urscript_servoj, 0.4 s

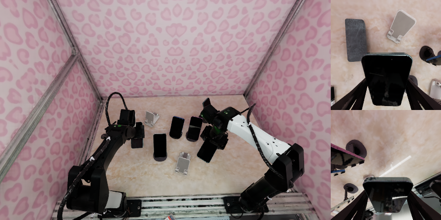R joints 30 93 84 -78 3 68, 261 -164 154, 5 -3 -100, -61 -79 -1, 72. L joints -9 81 59 -37 5 -11, 349 241 130, 49 -15 -86, -2 -99 16, 71. Camera -103 89 875, 64 -2 -77, -3 -100 0
servoj([0.5293, 1.6275, 1.4579, -1.3667, 0.0507, 1.1838]) # right
rq_move(52) # right
servoj([-0.1490, 1.4167, 1.0250, -0.6429, 0.0805, -0.1853]) # left
rq_move(53) # left

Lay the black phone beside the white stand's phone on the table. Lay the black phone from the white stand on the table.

servoj([0.2188, 1.9544, 1.5133, -1.2504, -0.1664, 0.8831]) # right
rq_move(84) # right
servoj([-0.1791, 1.5305, 1.0048, -1.1083, 0.0041, -0.5043]) # left
rq_move(85) # left
